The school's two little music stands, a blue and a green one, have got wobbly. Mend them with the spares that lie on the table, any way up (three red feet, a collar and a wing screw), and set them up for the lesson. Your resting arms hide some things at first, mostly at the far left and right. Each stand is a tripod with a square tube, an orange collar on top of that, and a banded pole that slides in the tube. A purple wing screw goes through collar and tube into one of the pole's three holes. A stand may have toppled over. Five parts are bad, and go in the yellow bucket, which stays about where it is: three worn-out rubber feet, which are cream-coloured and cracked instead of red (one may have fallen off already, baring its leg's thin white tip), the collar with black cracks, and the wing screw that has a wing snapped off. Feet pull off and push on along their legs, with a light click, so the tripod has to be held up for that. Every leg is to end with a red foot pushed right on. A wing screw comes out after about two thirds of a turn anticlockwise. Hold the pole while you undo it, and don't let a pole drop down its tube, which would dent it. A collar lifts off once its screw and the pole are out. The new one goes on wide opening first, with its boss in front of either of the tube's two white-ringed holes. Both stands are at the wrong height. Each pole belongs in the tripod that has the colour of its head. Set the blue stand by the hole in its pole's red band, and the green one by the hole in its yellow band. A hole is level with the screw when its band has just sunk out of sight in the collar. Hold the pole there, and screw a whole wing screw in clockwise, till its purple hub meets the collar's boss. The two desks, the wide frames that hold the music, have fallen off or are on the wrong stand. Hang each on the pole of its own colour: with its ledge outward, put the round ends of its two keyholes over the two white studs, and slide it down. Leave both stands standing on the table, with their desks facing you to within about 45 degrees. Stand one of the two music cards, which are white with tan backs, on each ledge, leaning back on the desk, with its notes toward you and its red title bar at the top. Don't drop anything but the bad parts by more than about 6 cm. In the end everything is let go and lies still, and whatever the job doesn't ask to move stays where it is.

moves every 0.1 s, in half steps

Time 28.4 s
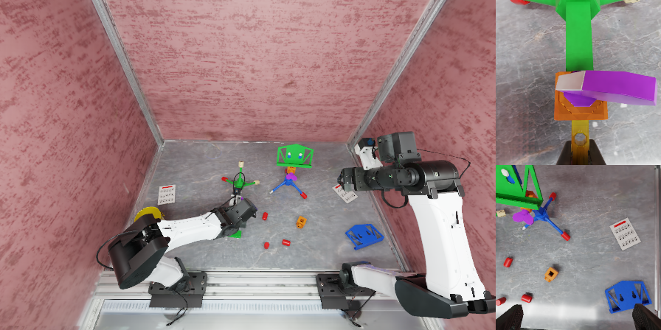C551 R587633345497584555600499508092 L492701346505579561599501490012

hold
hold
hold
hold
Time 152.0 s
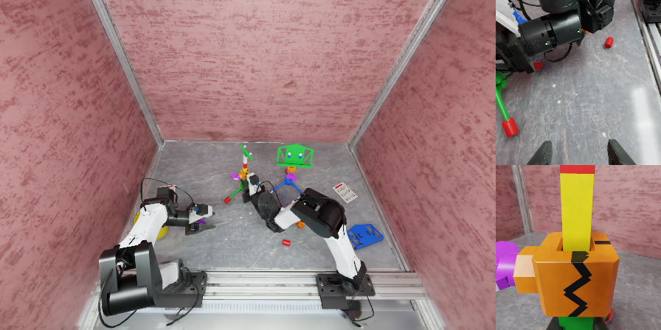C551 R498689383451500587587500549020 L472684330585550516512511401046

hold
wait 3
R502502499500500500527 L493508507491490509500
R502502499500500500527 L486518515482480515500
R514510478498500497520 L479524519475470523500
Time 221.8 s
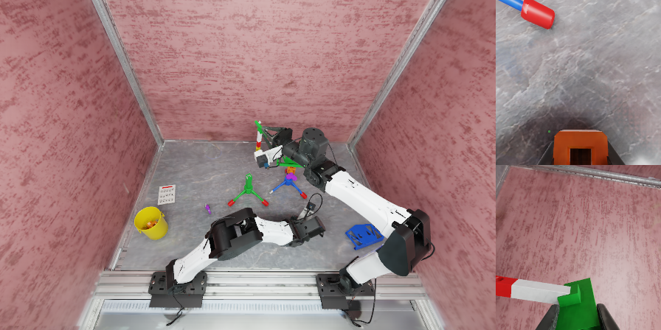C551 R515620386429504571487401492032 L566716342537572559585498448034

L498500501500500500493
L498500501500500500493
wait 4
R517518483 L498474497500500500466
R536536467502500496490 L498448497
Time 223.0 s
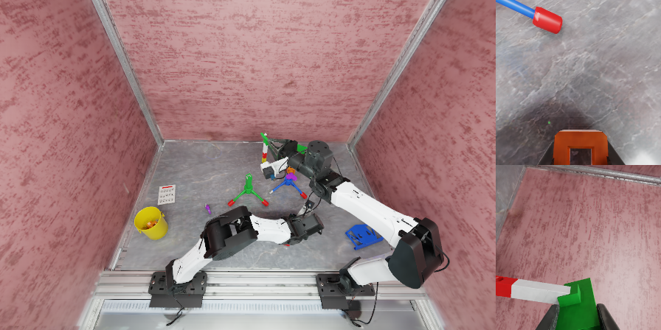C551 R522630380430508571485401496032 L562710343538572558585499447034

R527496469510496500490 L454404515511510485490
R512486482510496500490 L449420514513514484490
R505484487508496501490 L436436511512516489490
R506488488507498500490 L433434513514516488490
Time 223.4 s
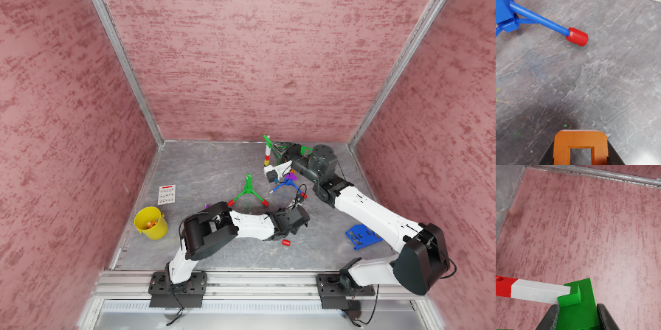C551 R524630379429506571485401494032 L551703346543569559582498443034

R506490488507498500490 L439426514514518485490
R506490488 L439426511514518485490
R506490491 L439428511514520485490
R504492495 L438432509514520485490
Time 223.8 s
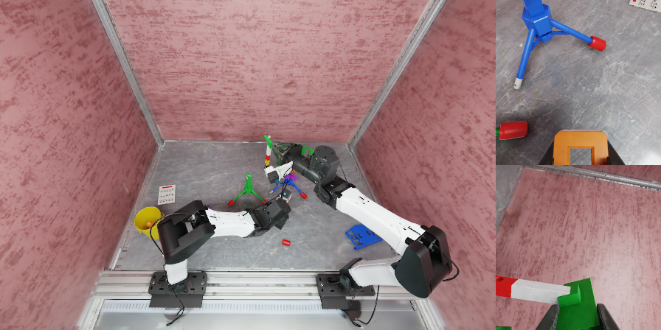C551 R524629377429504570485401491032 L539696349549564559578498438034

R502498499 L439436507514522488490
L437438505514522488490
R500504500 L436436503514524488490
L438442502514524488490
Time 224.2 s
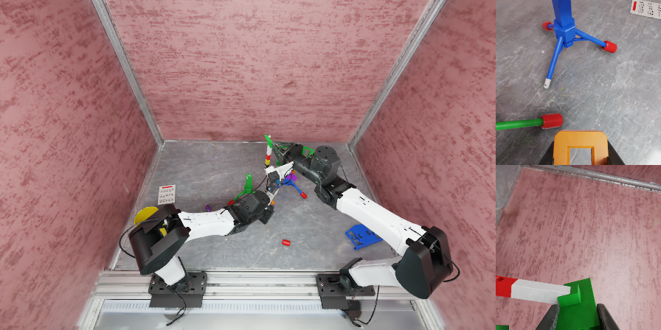C551 R524629377429504570485402490032 L526690352555560558574498433034

L438442499514524488490
L438444499514526488490
L441448495512526489490
L441448495512526489490
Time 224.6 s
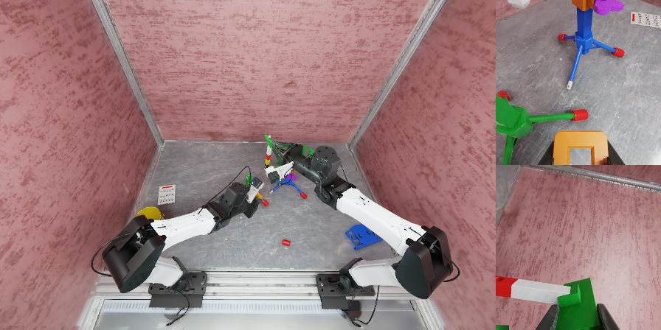C551 R524629377429504570485402490032 L513683355561554558570498428034

L440452491510528490490
L441458485509528491490
L440460484509528491490
L440462481509530491490
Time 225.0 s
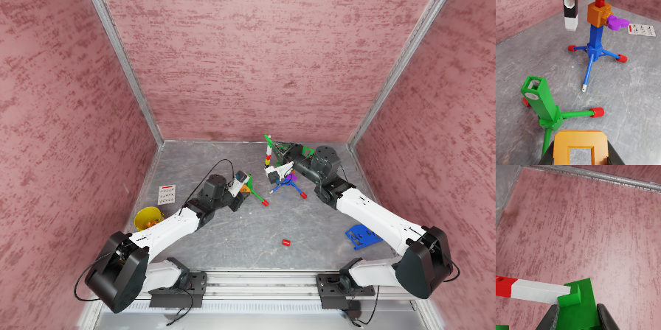C551 R524629377429504570485402490032 L500676359567548557565499424034

L442464480509530491490
L442468484507528493490
L444468486507526495490
L443464492507522495490
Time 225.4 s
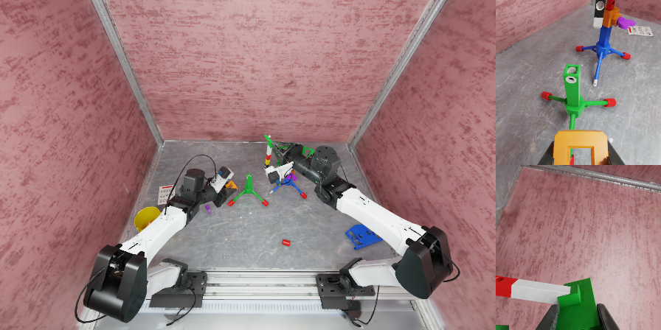C551 R524629377429504570485402490032 L487673361570546555562500421034

L466460490509520496490
L504458512503518505490
L533466536494516516490
L537474538492512516490
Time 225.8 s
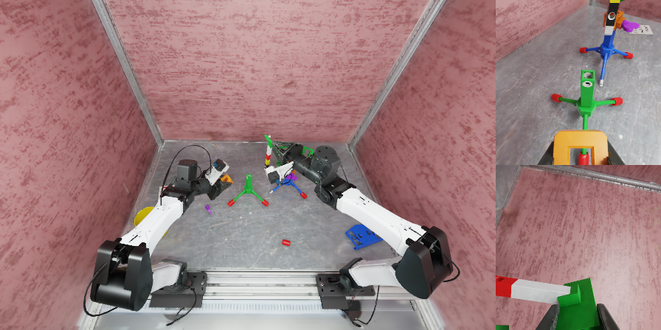C551 R524629377429504570485402490032 L485668367571548551558502418034

L547488533488508518490
L554502518484506516490
L564500518486506515490
L553496516489502512490
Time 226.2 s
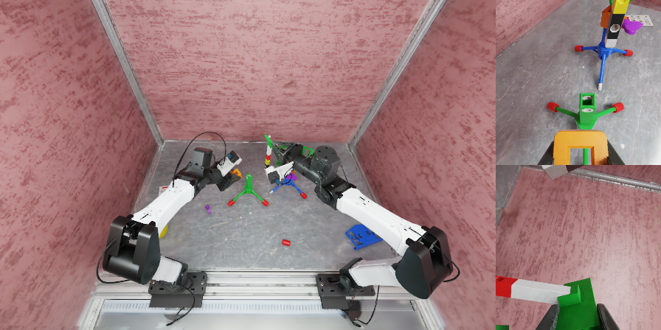C551 R524629377429504570485402490032 L494668372569557545553502415034

L541494513491500509490
L532492511492498506490
L529490509492498503490
L528490505492500503490
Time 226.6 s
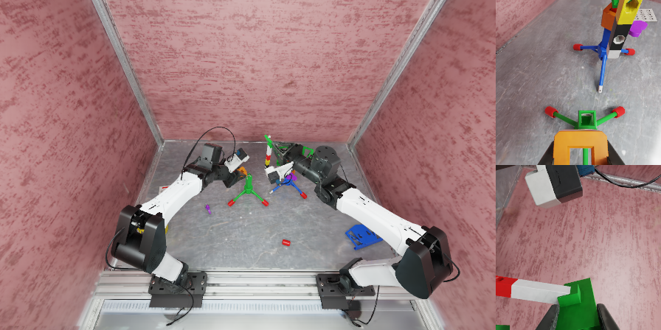C551 R524629377429504570485402490032 L499669375567561543553502415034

L526488502494500502490
L524486503
L523488501494500499490
L523488501493500500490
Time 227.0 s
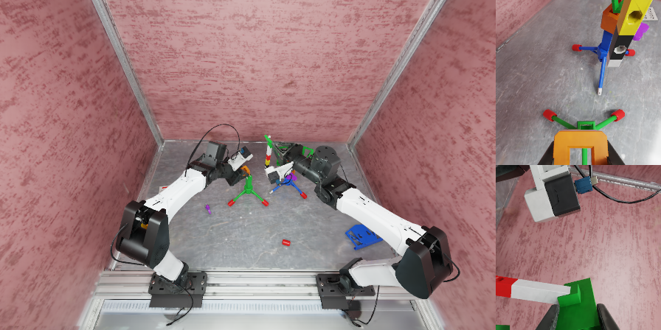C551 R524629377429504570485402490032 L501669377566563542552502415034

L523488501
L518488497
L511488495
L508488494
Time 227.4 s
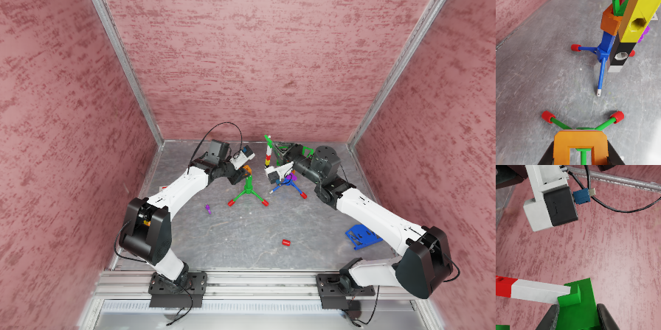C551 R524629377429504570485402490032 L503669377565564541552501415034

L508488494
L508486494
L509486496
L509488496
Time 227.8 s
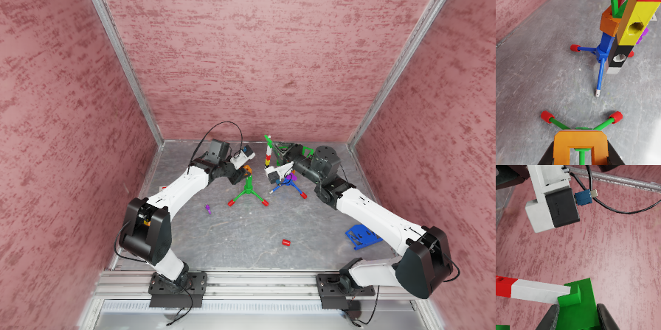C551 R524629377429504570485402490032 L503668377566564540552500415034

L507492495
L502496496
hold
hold
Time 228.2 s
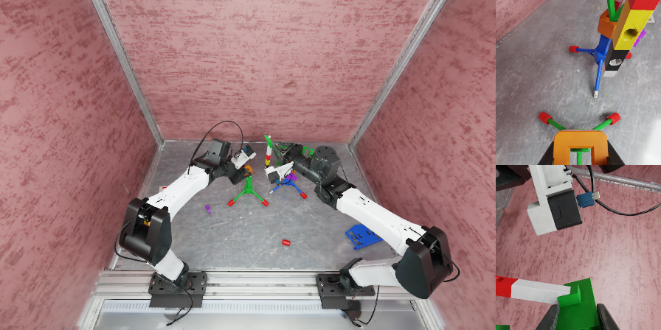C551 R524629377429504570485402490032 L504668376566564540553499415034

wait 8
L504502502
L507508503501502502490
L508512504
L510516507
L511522509501504502490
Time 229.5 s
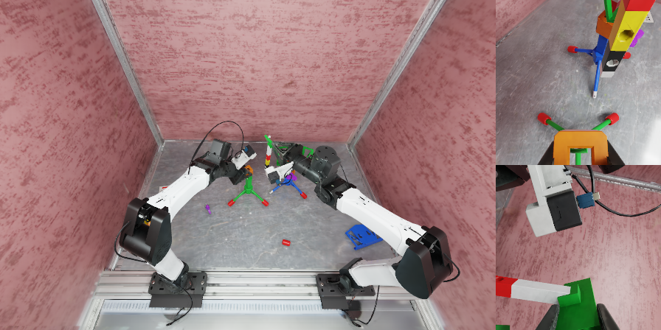C551 R524629377429504570485402490032 L505667376566564540552499415034

L512526511
L511526512
L509522509
L506518508
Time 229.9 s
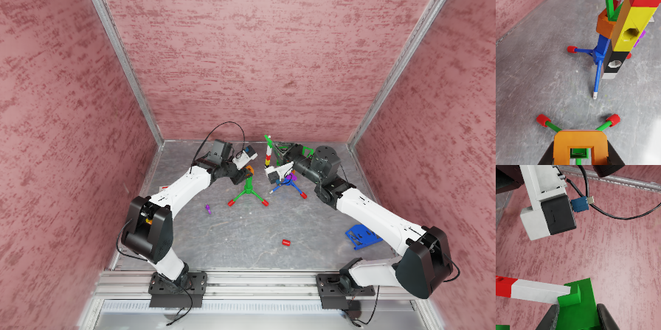C551 R524629377429504570485402490032 L505669377566564539552499414034

L505516507
L505518507
L505518507
L503516505
L503512500
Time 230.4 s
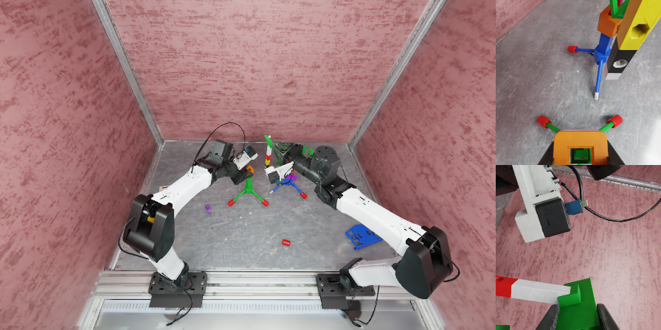C551 R524629377429504570485402490032 L506670378566564539551500414034

L502506499
L500504497
L499506498
L498506497
L498506497
L498506497
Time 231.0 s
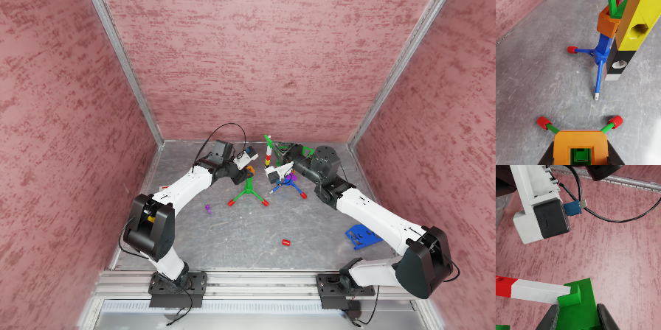C551 R524629377429504570485402490032 L506670378566564539551500414034

L499504498
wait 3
L500504500
L500506500
L500508500
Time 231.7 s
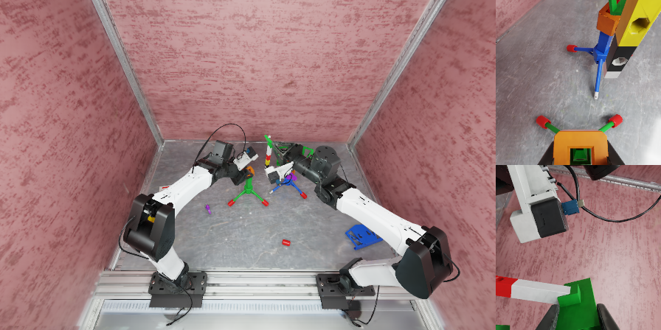C551 R524629377429504570485402490032 L506671377566564539551500414034

L501508502
L501506502
L502506503
L501508502
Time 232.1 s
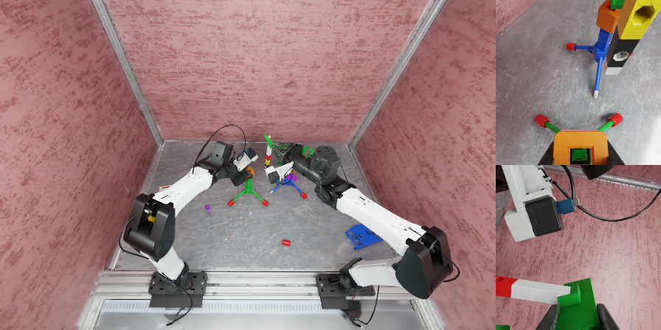C551 R524629377429504570485402490032 L506672377566564539551500414034

L501508502
L501506502
L502502503
L501500504
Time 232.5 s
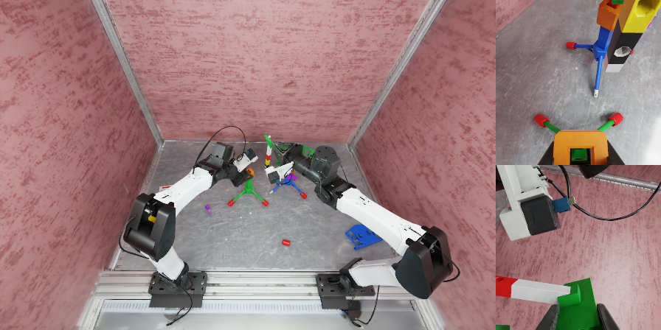C551 R524629377429504570485402490032 L506673377566564539551500414034

hold
L501502502503500500490
L502504503
L501510504
L502512503
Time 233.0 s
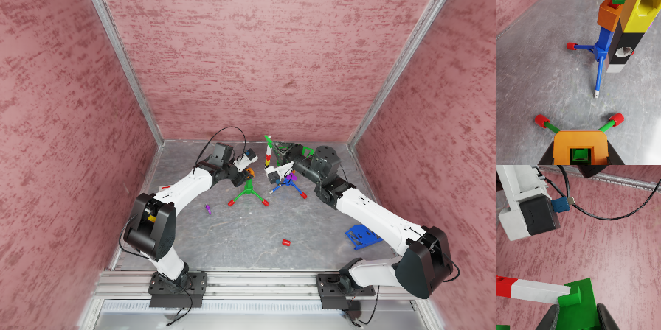C551 R524629377429504570485402490032 L506674377566564539551500414034

L501518502
L501520502
L500514500
L500514500
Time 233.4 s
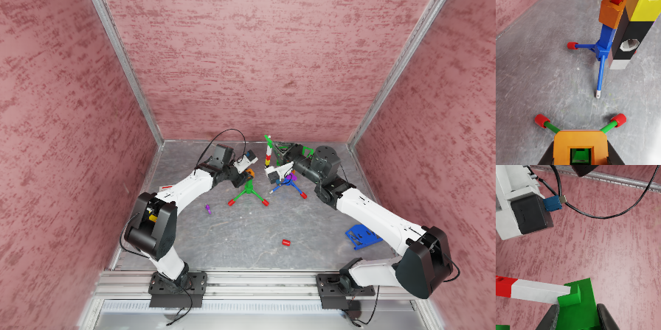C551 R524629377429504570485402490032 L506675378566563540551501414034

L499512498
L499512498
L498512497
L498512497
L498512497
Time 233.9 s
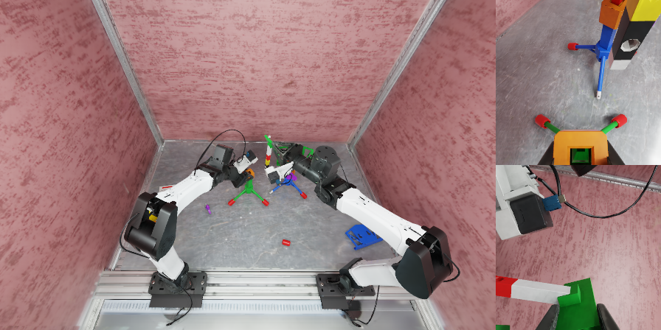C551 R524629377429504570485402490032 L506675378567563540551501414034

L498512497
L498512497
L498510497
L498510497
L498510497
L498510497
L498510497
L498510497
L499514498
L500518500495502503490
L501522502495502503490
L501526502494502502490
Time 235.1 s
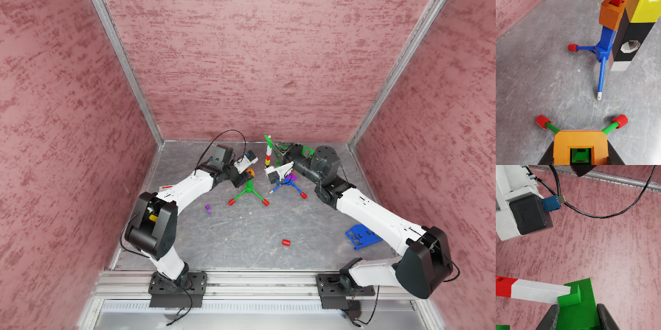C551 R524629377429504570485402490032 L507675378567562541550502414034

L500526500492502503490
L499526498492500503490
L499526498491500504490
L498526497491500504490
L498526497491500504490
L498526497491500504490
L498526497491500504490
L498526497491500504490
L498526497491500504490
L498526497491500504490
L498526497491500504490
L498526497491500504490
L498526497491500504490
L498526497491500504527
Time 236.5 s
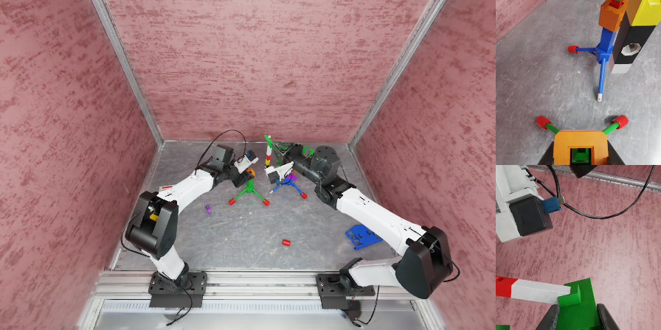C551 R524629377429504570485402490032 L507675379568562540550503413035

L498526497491500504527
L498526497491500504524
L499492498
L505460507510500493500
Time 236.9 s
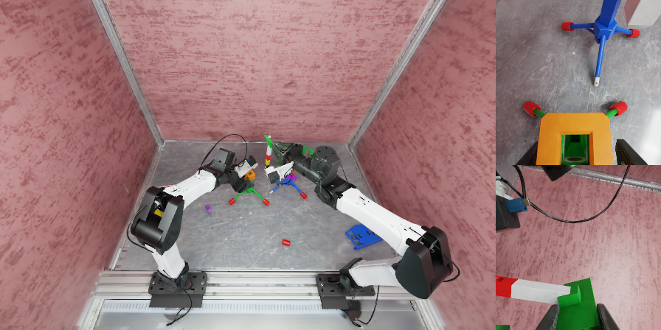C551 R524629377429504570485402490032 L506685377564569534550497413059

L506456508511500492500
L488442496510500493500
L470430485508500494500
L451430479509492496500
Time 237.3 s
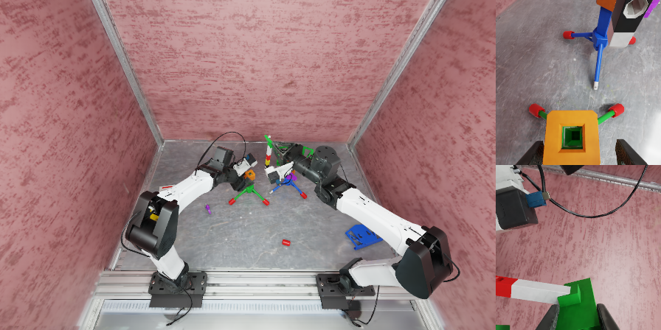C551 R524629377429504570485402490032 L504677376565566538550500413059

L438442478510484497500
L442478480510470500500
L450510484508458501500
L459528490507450500495
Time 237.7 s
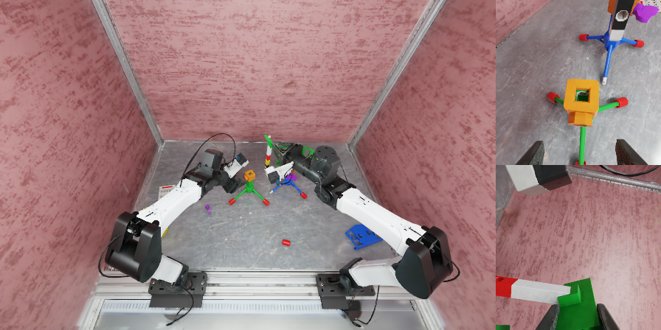C551 R524629377429504570485402490032 L496673371559563550560506420059

L462528495509444496495
L464518498513442494493
L462510502514440492500
L461506503516440491495
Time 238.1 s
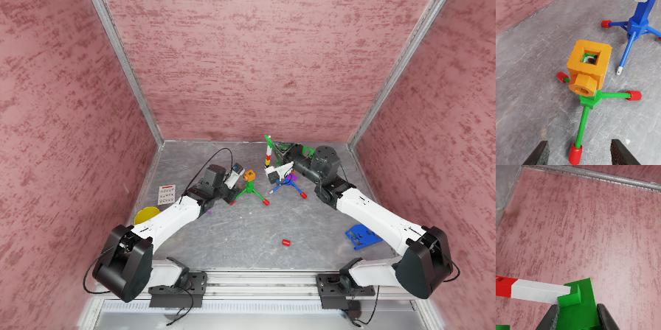C551 R524629377429504570485402490032 L492679366546563563576508436051

L458508503516438491500
L454512498516438491494
L454512498516438491500
L453510496516436491494
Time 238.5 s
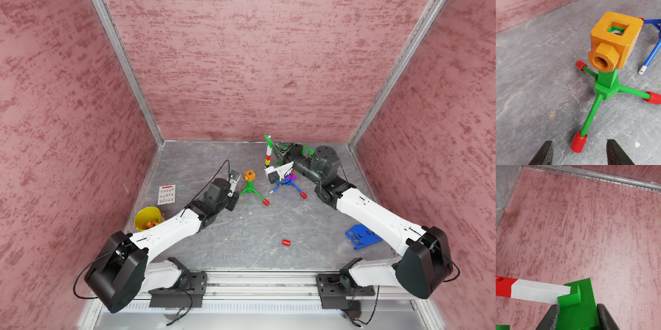C551 R524629377429504570485402490032 L488683362529559575589511457044

L452510495516436491500
L450510491517436493495
L448514488517436493500
L446516486517436493500
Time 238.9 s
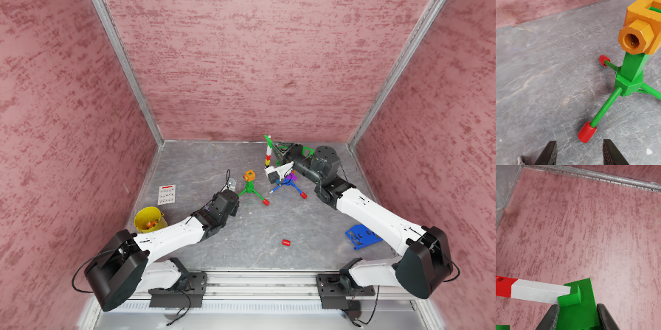C551 R524629377429504570485402490032 L484686359510555583597512480038

L446522486517438493500
L442532484515438494500
L440538481515438494500
L436546479515440494500
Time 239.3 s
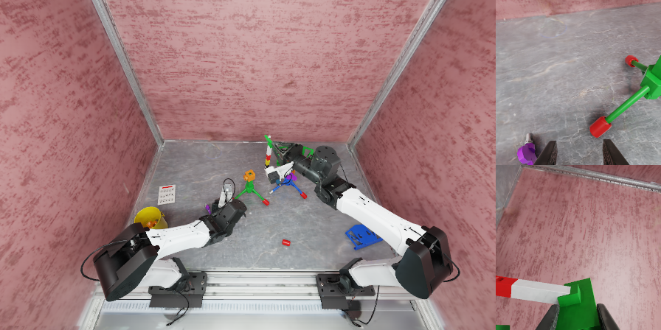C551 R524629377429504570485402490032 L480691356491550586599510504038

L431552475515440494500
L426562474514444495500
L428560475514450495500
L435554477512456496500
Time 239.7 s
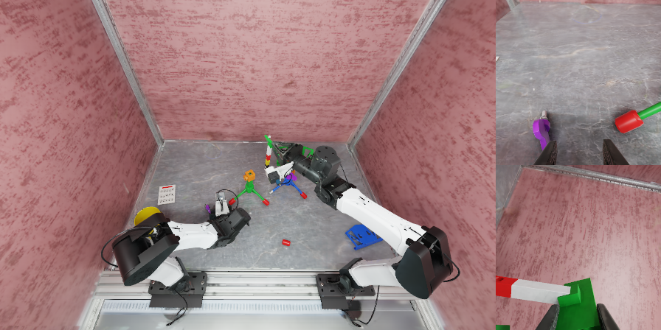C551 R524629377429504570485402490032 L473700353473548584596506527038

L451532483510468497500
L458524486512472499500
L459522487510476500500
L458528486508478504500
